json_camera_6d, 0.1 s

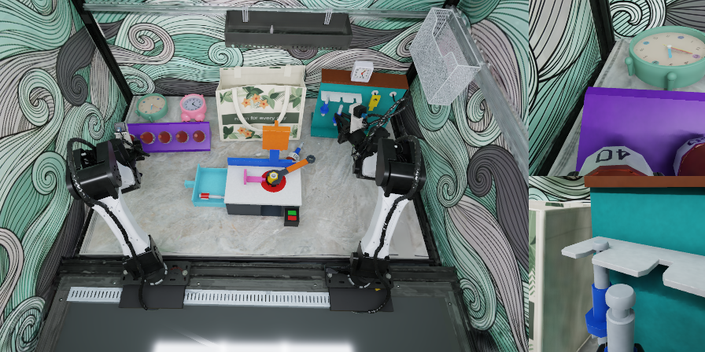R 264 -211 1027, -47 -78 42, 88 -40 24, 15. L -491 -127 1060, -27 -62 74, 96 -13 24, 44. Camera 931, 1 -51 -86
{"right": {"position": [0.264, -0.211, 1.027], "rotation": [0.015, -0.480, -0.877, 0.884, -0.404, 0.237], "gripper": 0.015}, "left": {"position": [-0.491, -0.127, 1.060], "rotation": [0.052, -0.772, -0.634, 0.962, -0.132, 0.240], "gripper": 0.044}}

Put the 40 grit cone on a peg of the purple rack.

{"right": {"position": [0.268, -0.212, 1.035], "rotation": [0.024, -0.496, -0.868, 0.903, -0.362, 0.232], "gripper": 0.000}, "left": {"position": [-0.493, -0.130, 1.063], "rotation": [0.060, -0.756, -0.651, 0.961, -0.132, 0.242], "gripper": 0.000}}
